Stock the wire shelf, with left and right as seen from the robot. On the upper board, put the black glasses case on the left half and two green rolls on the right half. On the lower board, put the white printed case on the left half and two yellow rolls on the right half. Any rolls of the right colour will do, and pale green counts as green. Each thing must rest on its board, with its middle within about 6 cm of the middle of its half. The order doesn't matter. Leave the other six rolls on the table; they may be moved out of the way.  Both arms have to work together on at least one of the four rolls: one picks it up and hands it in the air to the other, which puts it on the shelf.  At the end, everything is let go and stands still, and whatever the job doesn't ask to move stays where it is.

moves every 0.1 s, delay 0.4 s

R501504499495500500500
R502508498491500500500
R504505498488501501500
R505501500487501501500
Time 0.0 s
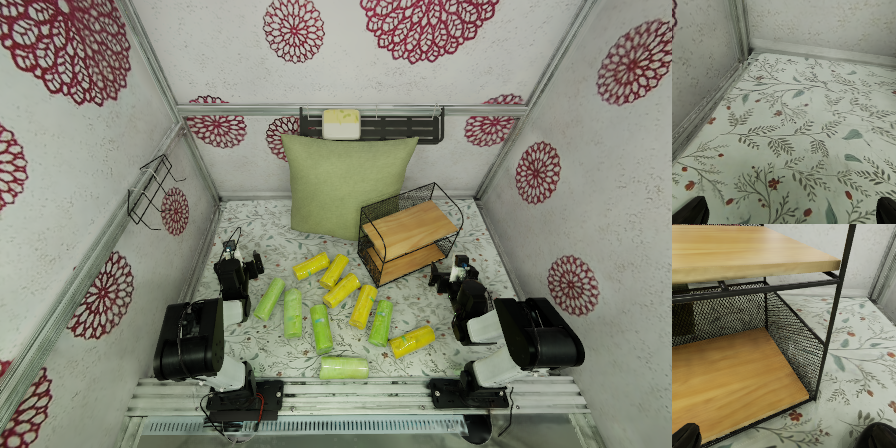C551 R594698372504523597600494497094 L421697378476535590596498527094

R506501497483501502500
R507506493479501503500
R510510485474502504500
R512514479470502505500
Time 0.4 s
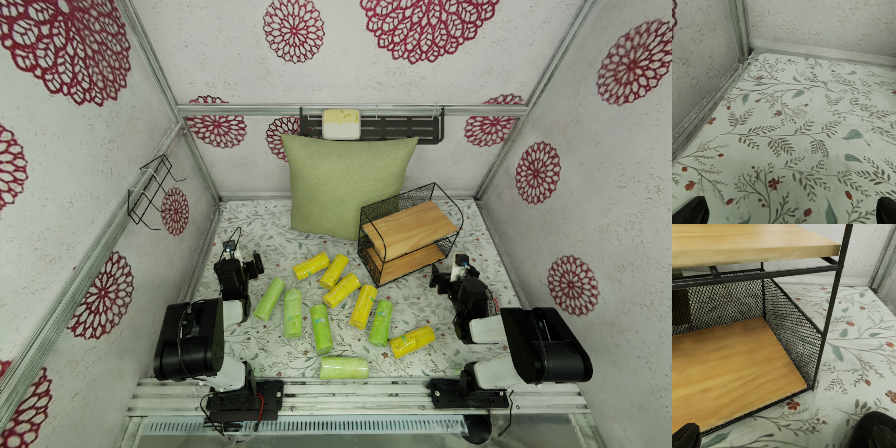C551 R595698371505530595600494497094 L421697378476535590596498527094

R514515473468502505500
R515514469468502505500
R514514467468501505500
R513511467469500505500
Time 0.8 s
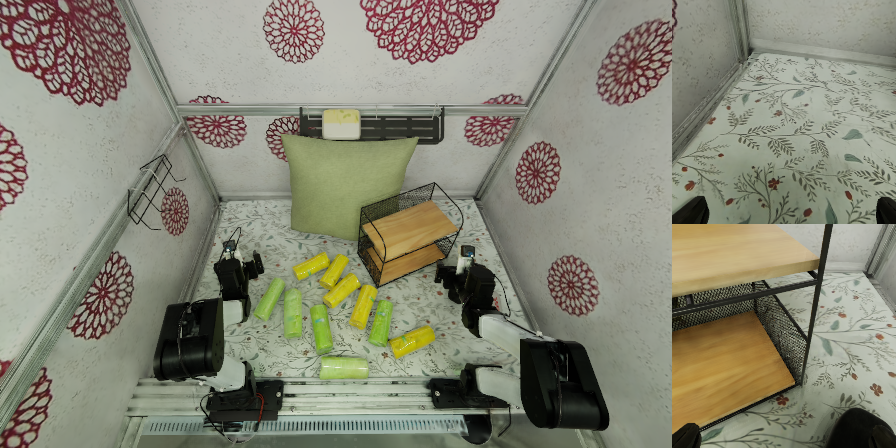C551 R599695371507545589600495495094 L421697378476535590596498527094

R506510474477499504500
R505508476480499504500
R505509478481499504500
R508504481482499504500
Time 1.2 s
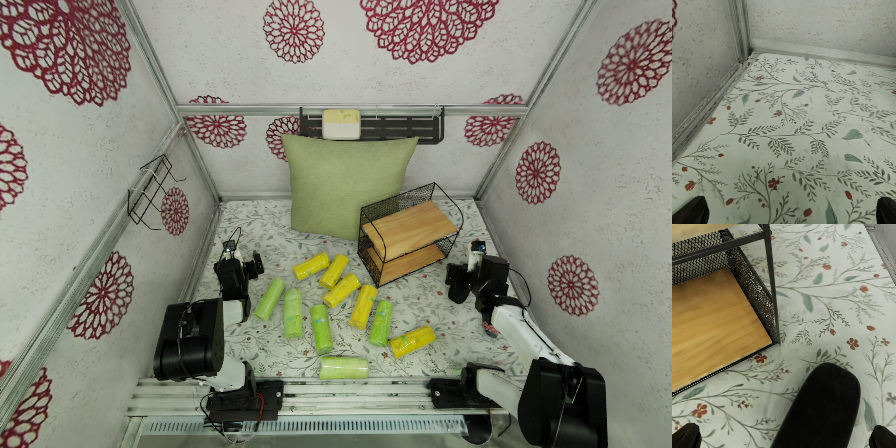C551 R606695364509567574599498490094 L421697378476535590596498527094

R505500488488498503500
R502503490491498502500
R500506491492498502500
R503506493493499502500
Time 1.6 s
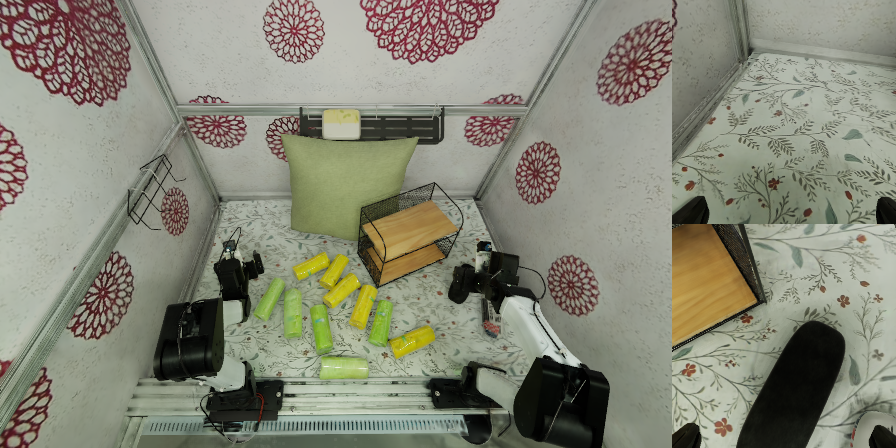C551 R610696359508579561599500488094 L421697378476535590596498527094

R505504496494499501500
R505502497495499501500
R504502498495499501500
R502500499496499501500
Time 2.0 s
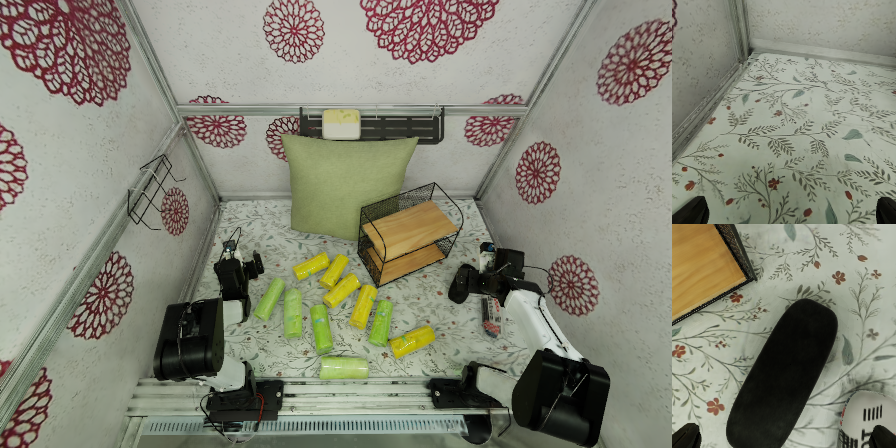C551 R611698356506584554599500488094 L421697378476535590596498527094

hold
R499497500
R499496500
R499496500
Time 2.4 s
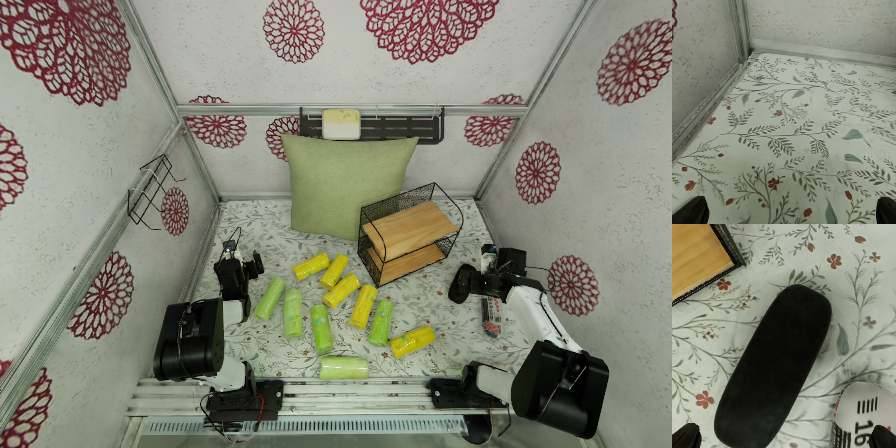C551 R613700355506587549599500487094 L421697378476535590596498527094

R499497501
R499499500
hold
hold
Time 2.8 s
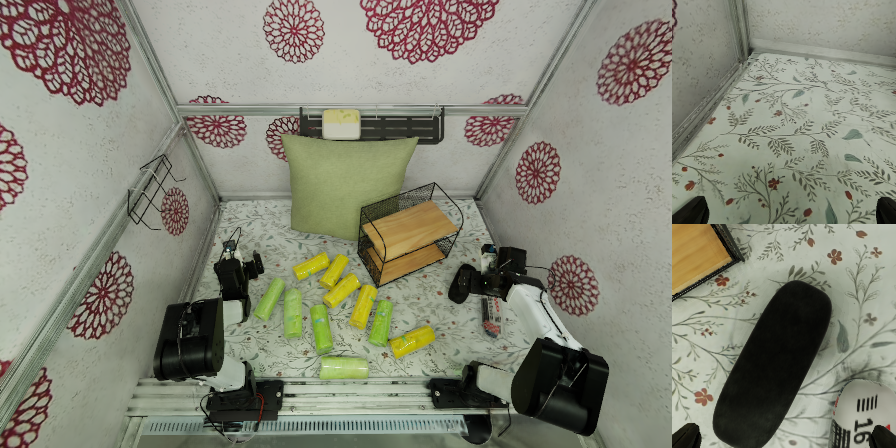C551 R613700355506587549599500488094 L421697378476535590596498527094

hold
hold
hold
R501499503499507500500 L512501493494505499500
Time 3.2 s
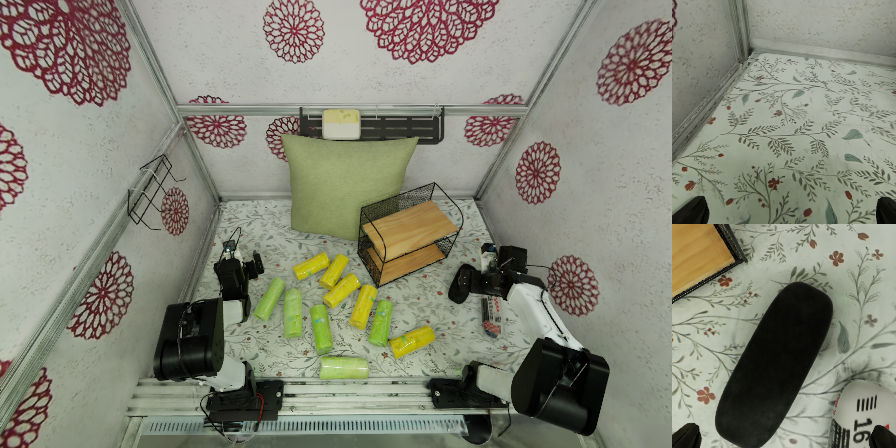C551 R613700355505587548599501488094 L421697378476535590596498527094

R502499505497515501500 L524501485488509498500
R501501509495520501500 L535497480487513498500
R499503511494522501500 L543495480487516498500
R500504508495520501500 L535502484488514498500
R501507507495520501492 L535505483486514499500
R501509508495521500492 L537501484487515500500
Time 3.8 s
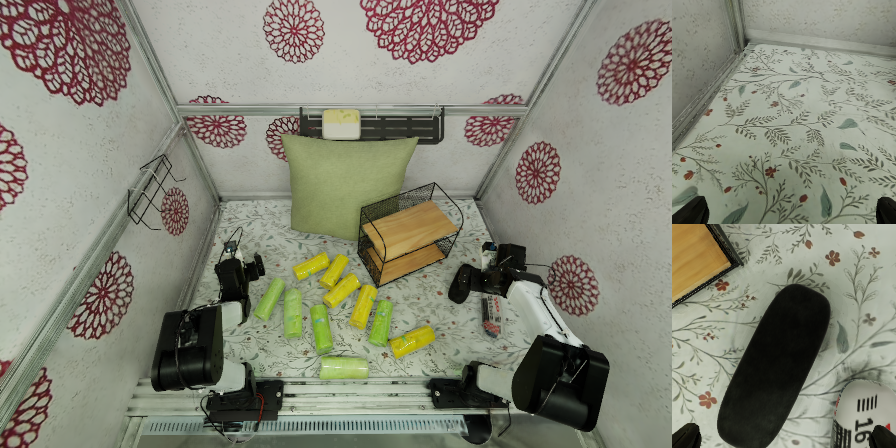C551 R612699357507588546598502481094 L426696375481540589598498522094

R500510509496519500500 L536495487490515500500
R501521508496518500500 L538492486492516501500
R503530506497518500500 L539494485491516501500
R504531506497516500500 L537495485491515501500
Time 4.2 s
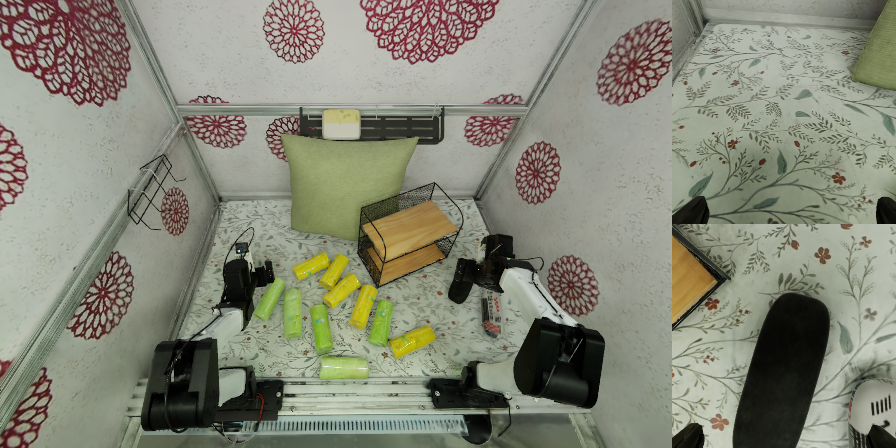C551 R611701361512591539594503465086 L437697369495552586600498508094

R504534504498513500500 L537494485491515502492
R504536500498510499500 L537495484490515502492
R503534497498508499500 L535495485491514502495
R502524495498506498500 L535495483491514503493
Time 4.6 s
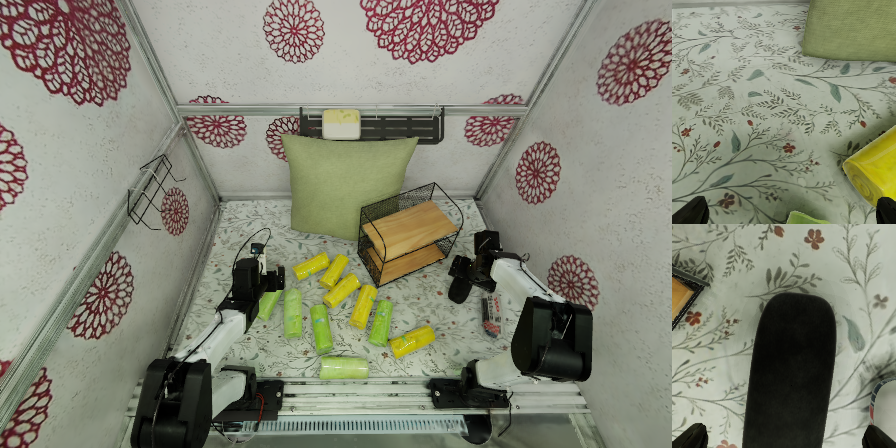C551 R611709364515594532587502451086 L450696365508558581600498491094

R502512497500504497500 L537495482491515503494
R502505498501503497500 L535495483492514503500
R501505496500502497490 L535494483492514503500
R501506494499502497490 L536497482491514504500
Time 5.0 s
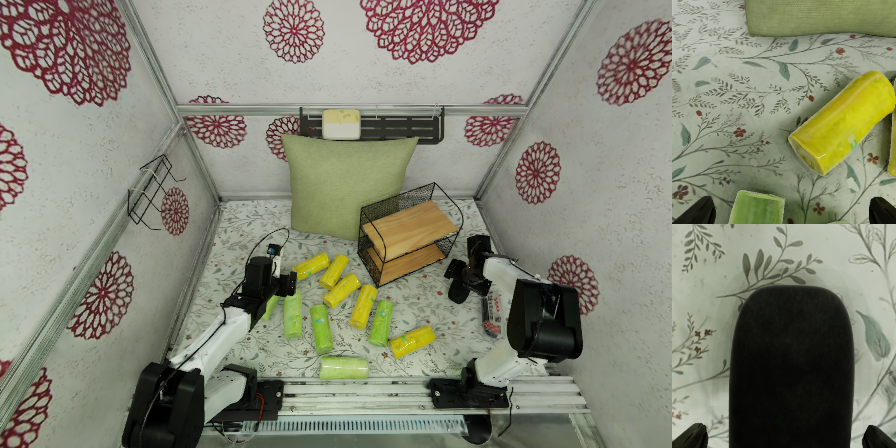C551 R611718364516595527584502445086 L461696360519566573597498477083

R501506493498502497495 L535498482491514504500
R501504494499501498460 L535501483492514505500
R501502497499501499460 L532503484492513505500
R501501498500501499460 L531504486493512505500
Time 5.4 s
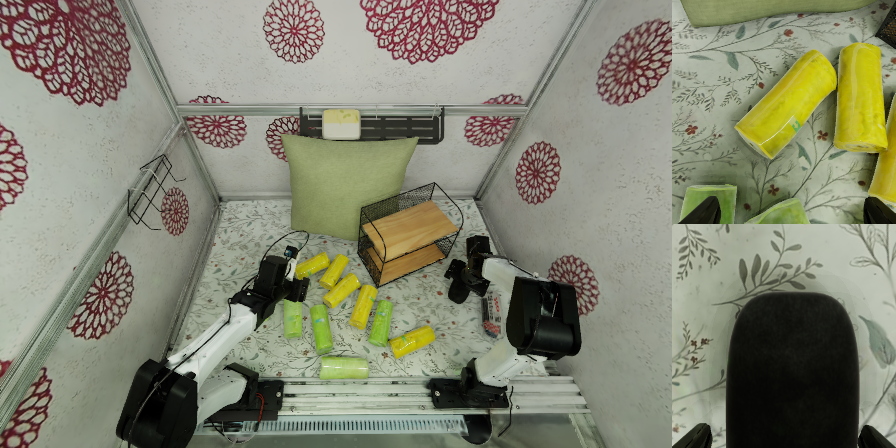C551 R612718365517594529583503444077 L474695355528572563592498462081

R501501498500501499460 L522502491495509504500
R501501498500500500460 L516503494496507503500
L513504497497506503500
L513505497498506502500
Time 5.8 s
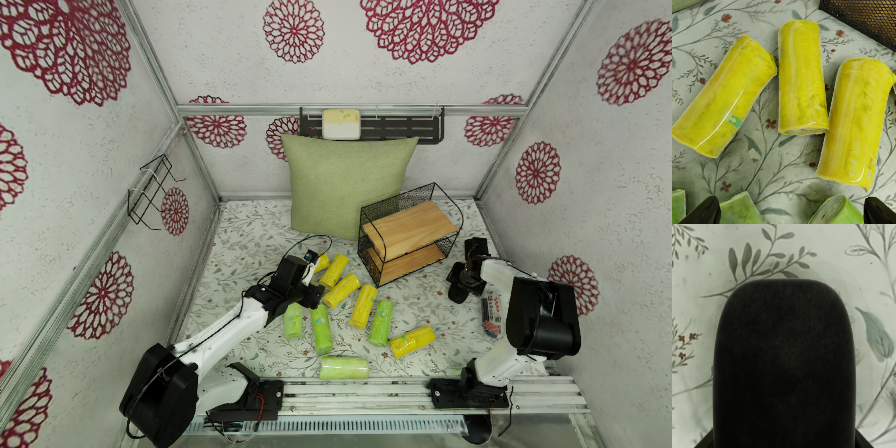C551 R612719364518594528582501443062 L485697349533579552586498448081

L513504498498506502500
L512501499499506501500
L511500501500505501500
R499501499 L512499501500505500500
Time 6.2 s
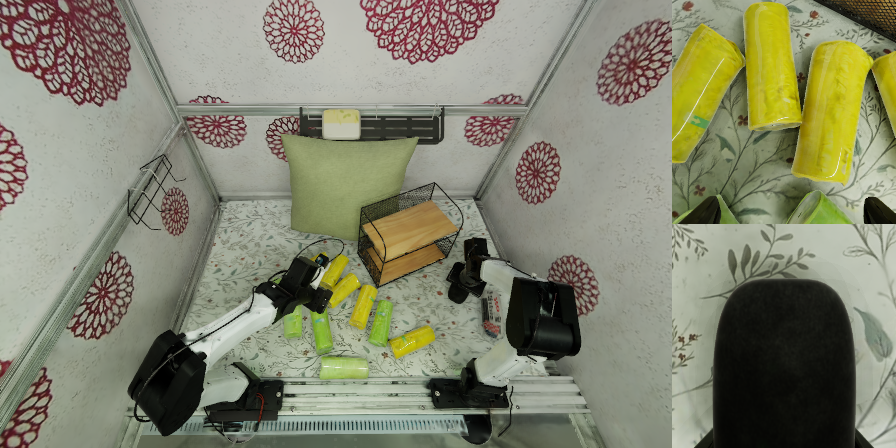C551 R612719364519594529582501443062 L489700347533582546582499443081

L513498502500505500500
L512497503500505500500
L510495504501504499500
L508494504502503499500
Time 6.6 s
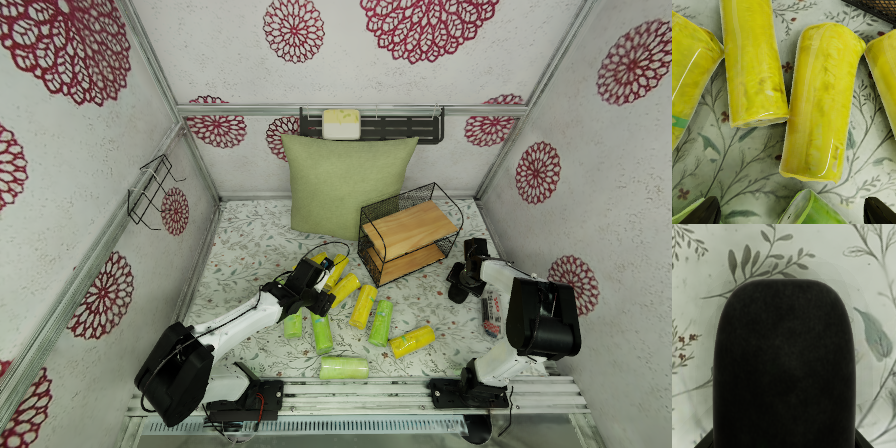C551 R612719364519594529582501443062 L491703346533584543580499440081

L507493503502502499500
L507493503502502499500
L506493504
L506493505
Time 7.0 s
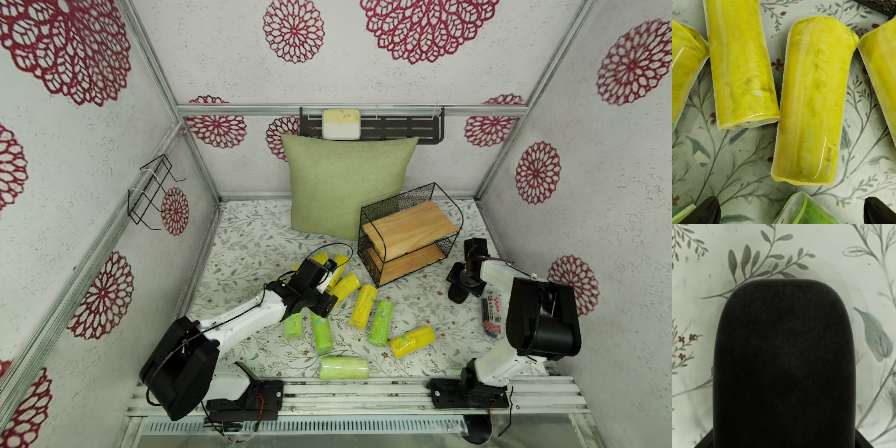C551 R612719364519594529582501443062 L492704345533585541579499439081

L505494504
L504496502
L502499501
hold
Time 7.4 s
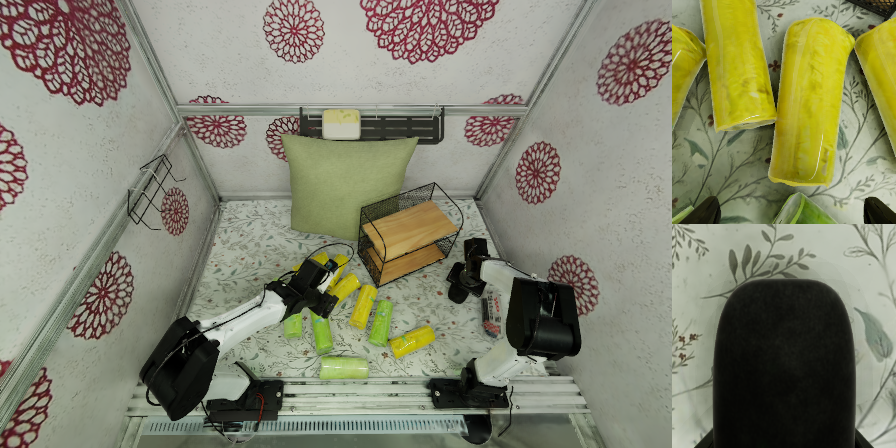C551 R612719364519594529582501443062 L493703346534584541578499438081

hold
hold
hold
hold
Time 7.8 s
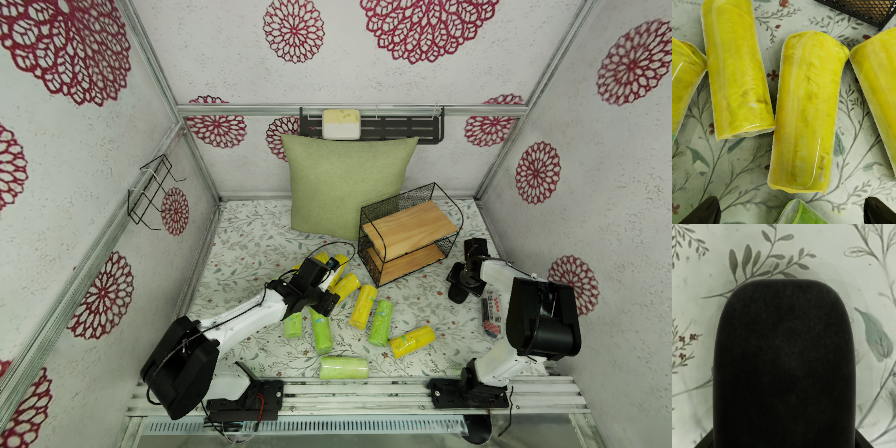C551 R612719364519594529582501443062 L494702346535584542578499437081

R500490496498500500490 L501500499499501500500
R500479493497500500490 L502501499499503501500
R497464492497498500490 L504503498498504501500
R495451495500495500490 L504506497498504501500
R496451503504495499490 L503506497498503501500
R492448505506493499490 L503508497498503501500
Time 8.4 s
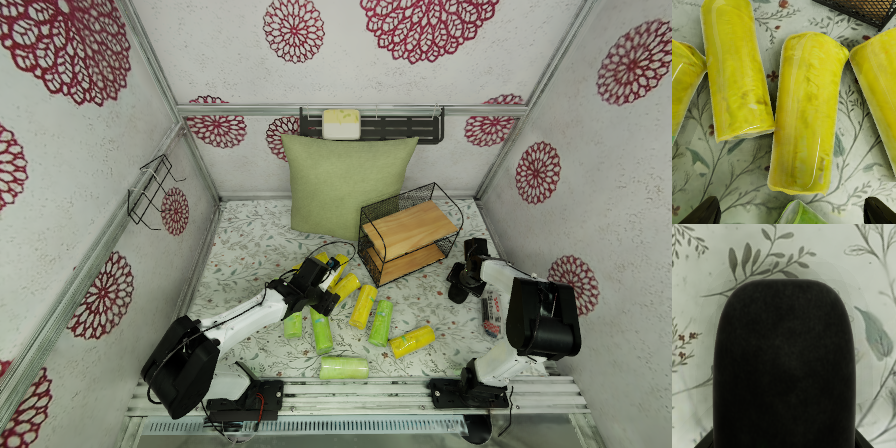C551 R611719362518595526583500444062 L495702347535584542577499437081

R489449503505491499490 L504509499499503501500
R486447501505490499490 L505509499
R482443502506488499490 L504510500500503501500
R481443501506487499490 L504510500
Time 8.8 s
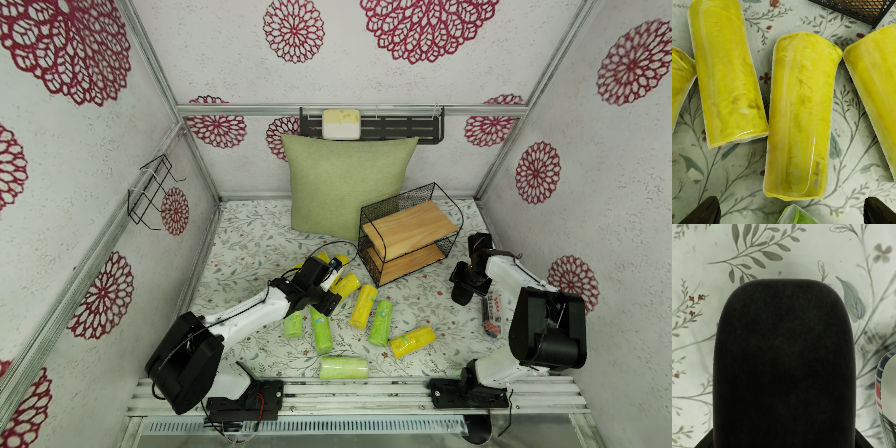C551 R610709359515596522585498447062 L496703346535585539575499434081

R481445500506487499490 L502512500
R480446500506486499490 L502514499499502501500
R479445500506486499490 L501516499
R479446501506486499490 L500517497498502501500
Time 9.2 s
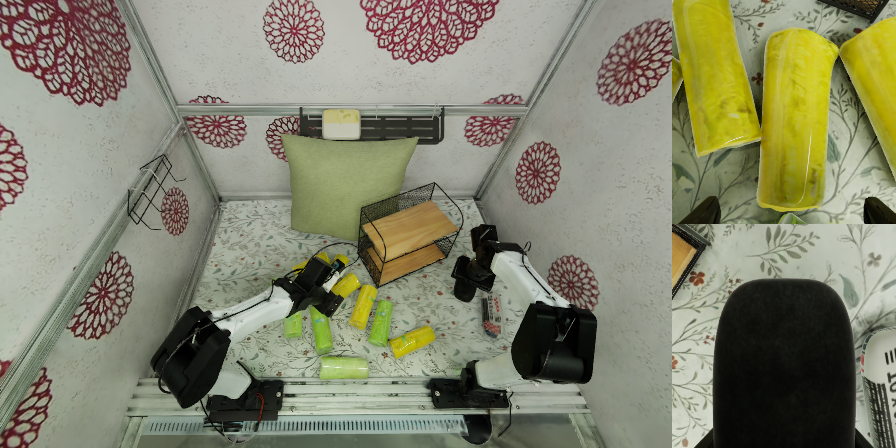C551 R605697357512597523590499456062 L497706347536585539574500432081

R476446504506486500490 L499518496497502501500
R474448507506486500490 L498518496497502502500
R473450509506486500490 L497519495497501502500
R471458515505485500490 L496520495497501502500
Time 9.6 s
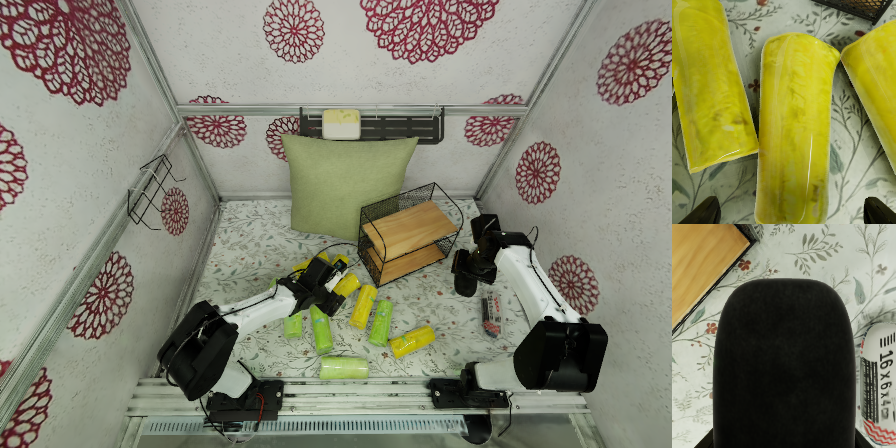C551 R599684356508597524595500468062 L499708349536585538573500431081

R469465518503485500490 L496519495498501502500
R467468522503484500490 L495520495497501502500
R465471525503484500490 L495520494497501502500
R463474526504484501490 L495519494497501502500
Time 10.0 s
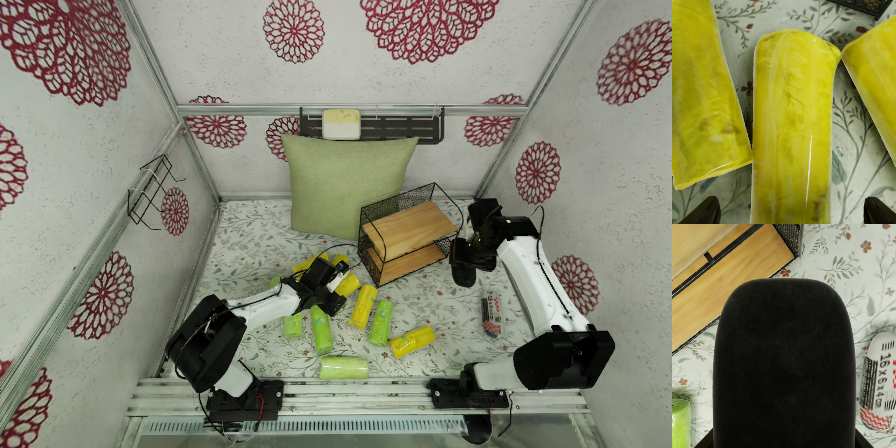C551 R591670358504596528598501483062 L500711349537585537572500430081

R463477526503484501490 L495519493497501502500
R462482527504484501490 L494516493497501502500
R461486528505484501490 L493514492497500502500
R460489528505484501490 L493512492497500502500
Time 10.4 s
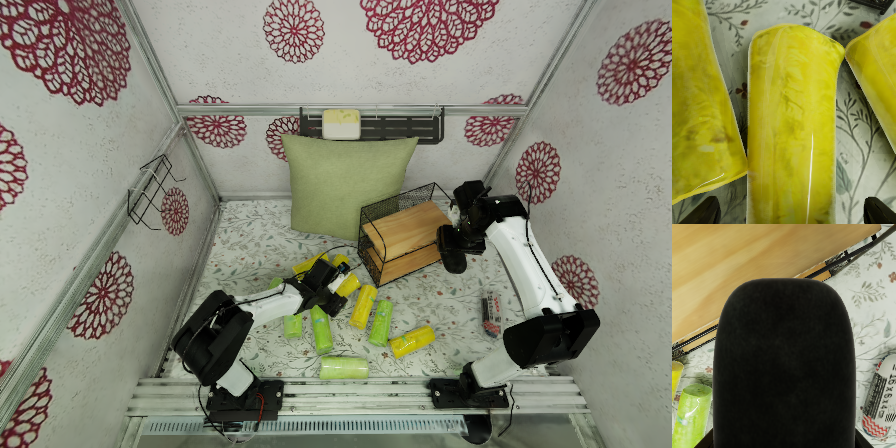C551 R581664365500597526600501499062 L501714350537586537571500429081

R472489521506488501490 L493511492497500502500
R472494522508488501490 L492511491497500502486
R471499522509488502490 L492511491496500502486
R463501529511486503490 L493510492497500502493
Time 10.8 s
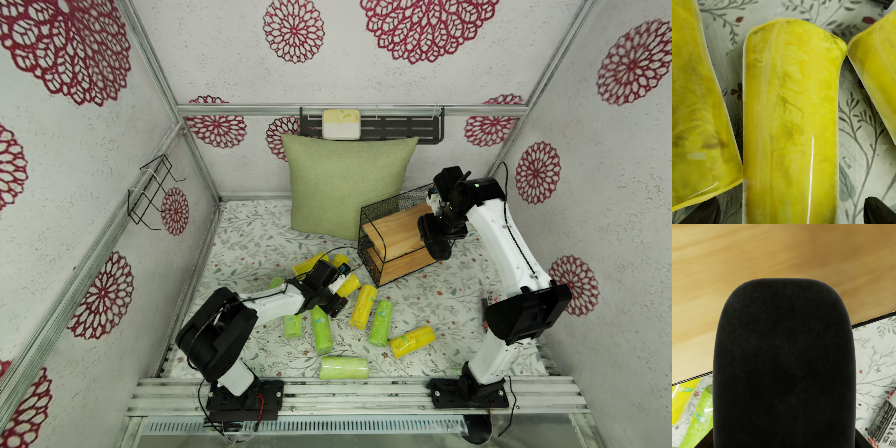C551 R569662373495597524599501515062 L501715350537586536570500429081

R462507532512486503490 L496505496498500501460
R466507530512488504490 L497503498499499501460
R472504526512491504490 L498502499499499501460
R476503523511493504490 L498502500499499501460
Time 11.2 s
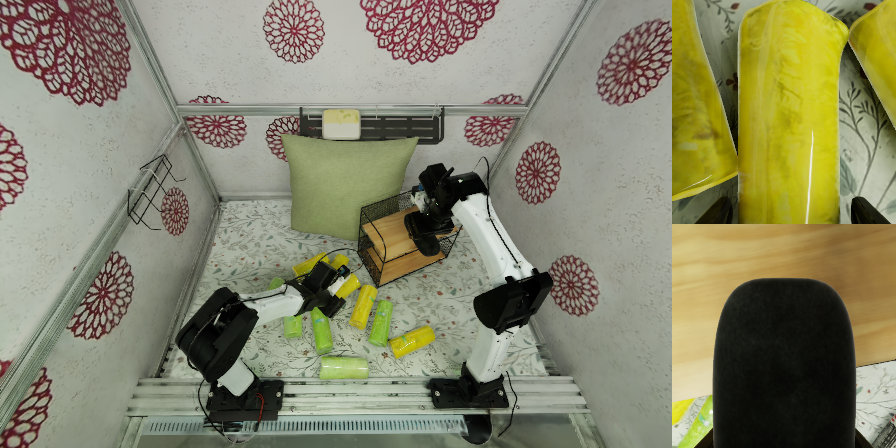C551 R562666377493597522596501527062 L500717348536586535570500428067

R481499520510495503490 L498502500499499501460
R484500517509496503490 L498501499499499501460
R485500514508496503490
R486501512507497503490
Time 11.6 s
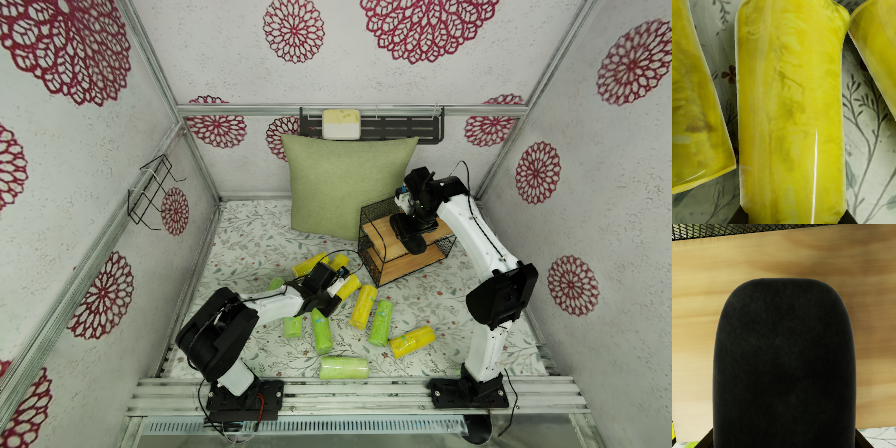C551 R555671381489596525593501536062 L500718348536587534570499428040

R486498511507497503490
R486497512508497503490
R487498512508497503490
R487498511507497503490
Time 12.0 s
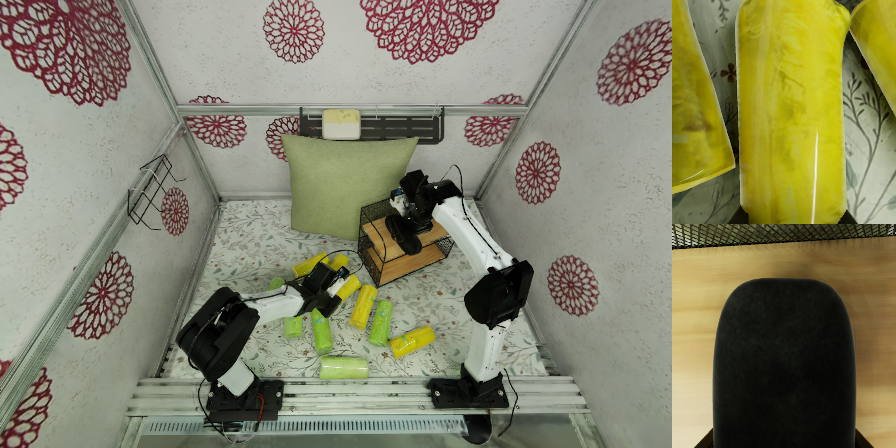C551 R553675383489596525592501538062 L500718348536587534570499428040

R488495510507498503490
R489494507506498502490
R490494506505498502490
R491494505505498502490
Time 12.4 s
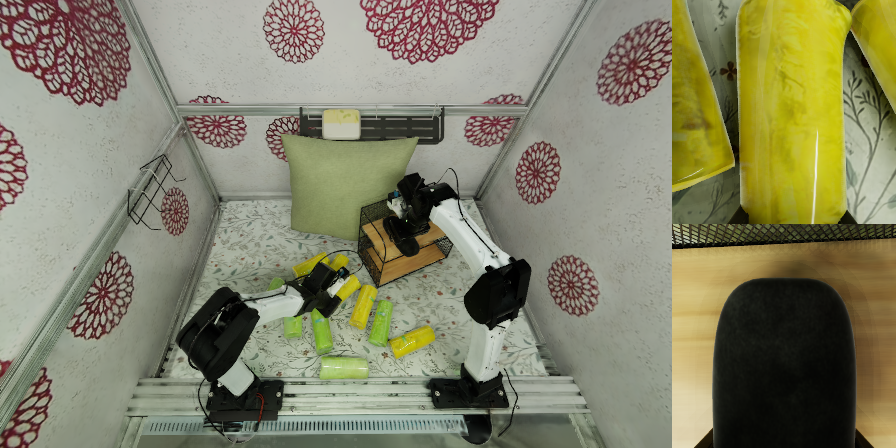C551 R552677384488596526592501540062 L500718348535587534570499428040

R492494505505499502490
R491494505505499502490
R493494504504499501490
R495494503503499501490
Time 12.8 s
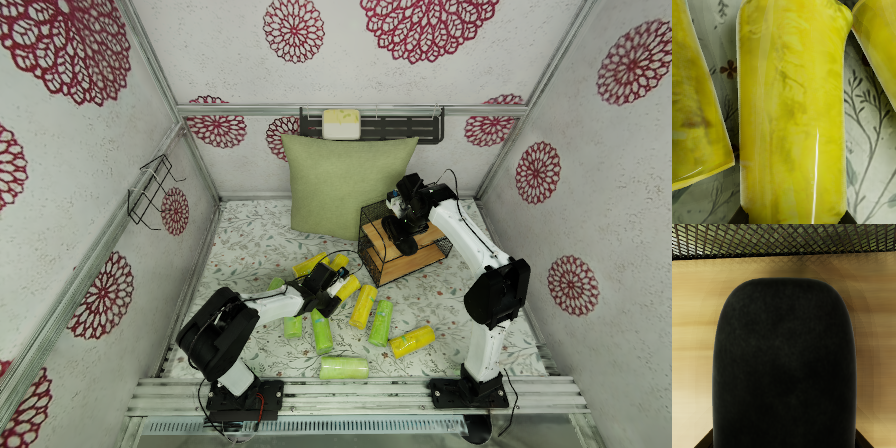C551 R551677384487596527592501540062 L500718348535587534570499429040

R498494502
R500494503
R500494503
R501495502
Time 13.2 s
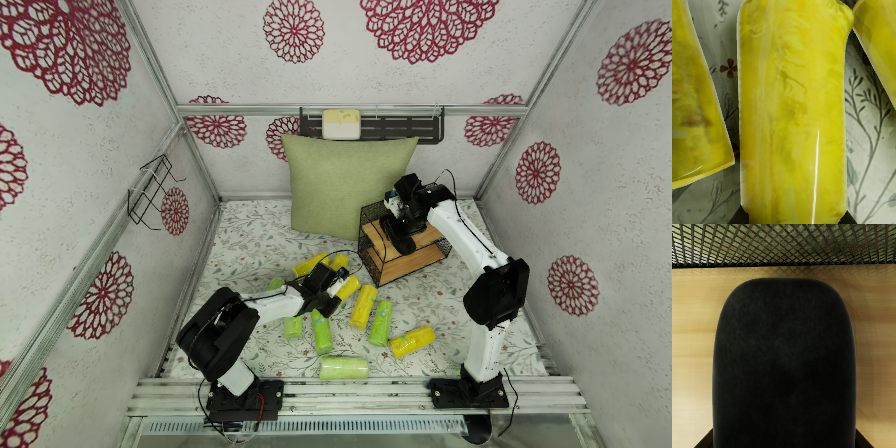C551 R549677385486595528591501542062 L499718348535587533570499429040

R501495502
R501495501
R501495501
R501495501
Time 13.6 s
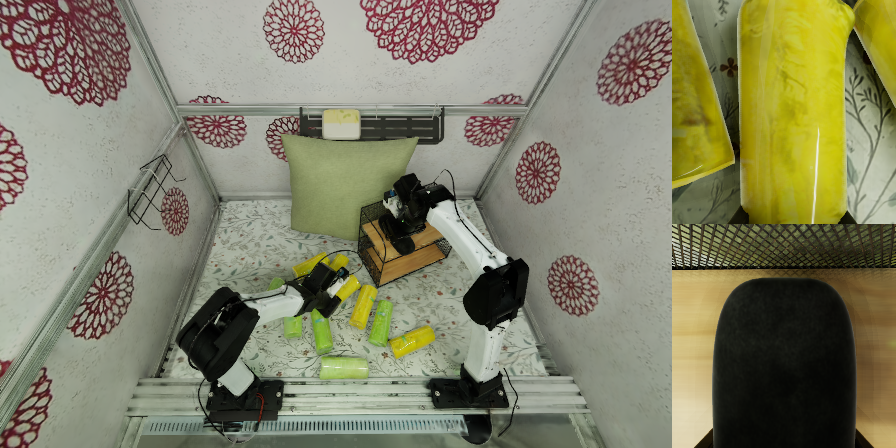C551 R549677385486595529591501542062 L499718347535588533570499429040

R501495501
R500496501
R500496501
R500496500
R500496500
R500496500
R500498501
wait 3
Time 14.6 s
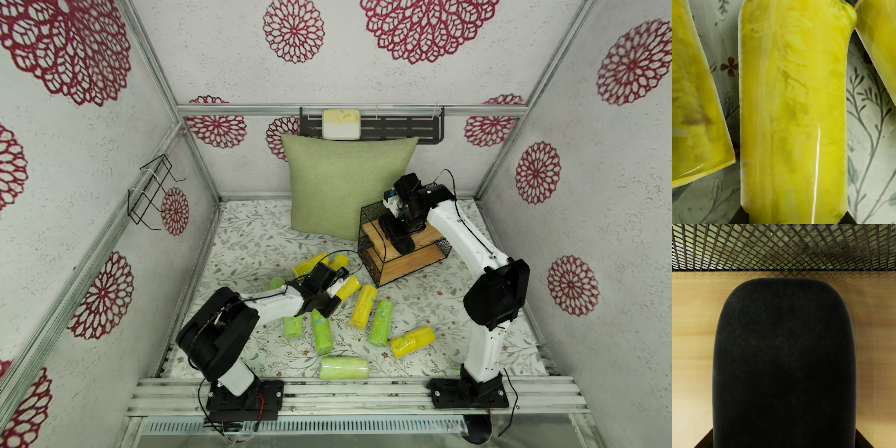C551 R549676385486594530591501542062 L499718347535588533570499429040

R501500501500500500518
R501499501501500501518
R501499501501500501516
hold
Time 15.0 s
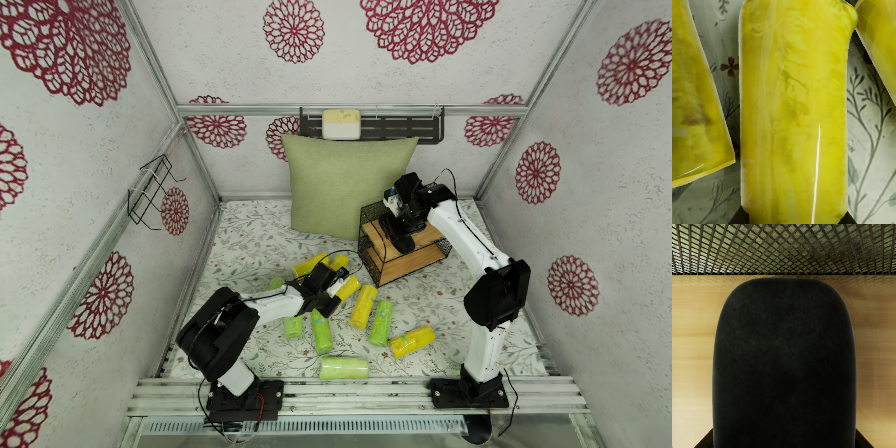C551 R549676385485594530591501542062 L499718347535588533570499429040

R501505499
R502508499
R504497493497497500500 L499491498499501501490
R507485487497494501500 L496482495498501502490
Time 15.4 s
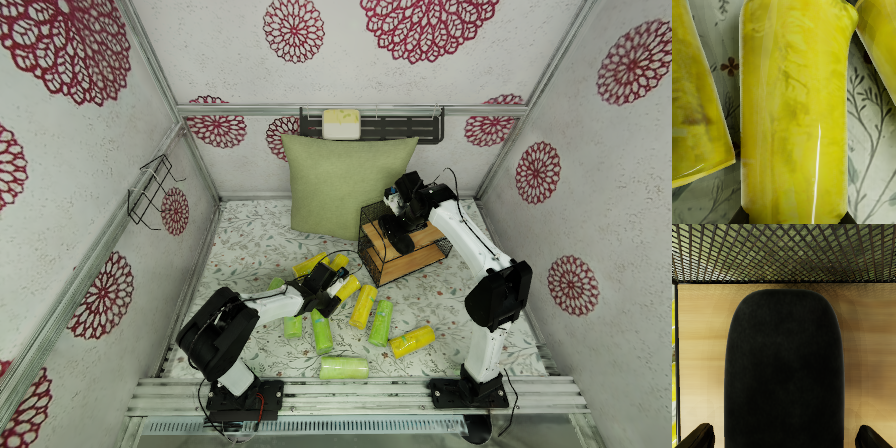C551 R549673386484593533591501542079 L499718347535588533570499429040

R509466482501490503500 L497467494498504501490
R510450479505487505500 L499454495500506499490
R512445472509483507500 L505442496503513496490
R514448468511480509500 L509436494504519494490
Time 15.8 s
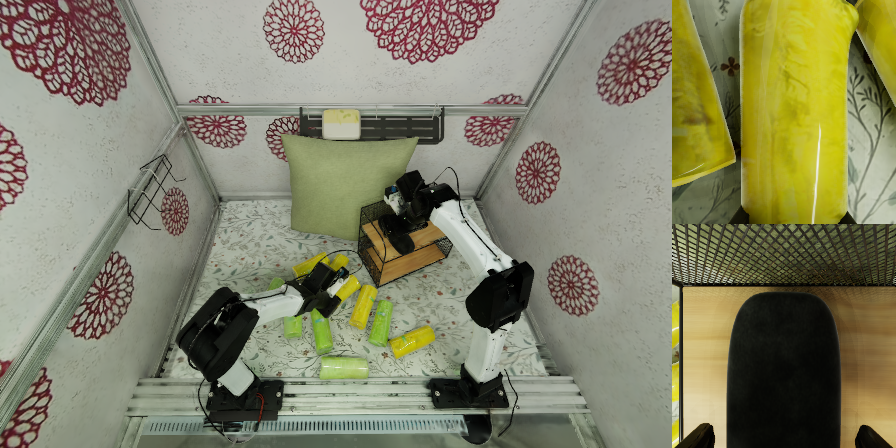C551 R549673386483593532590501544079 L499717347534589532570499429040

R510467463510478509500 L512445488503524494490
R504485463510477510500 L514455482502528494490
R496500464509476510500 L516468477501530495490
R491503466509475512500 L517474475500531496490
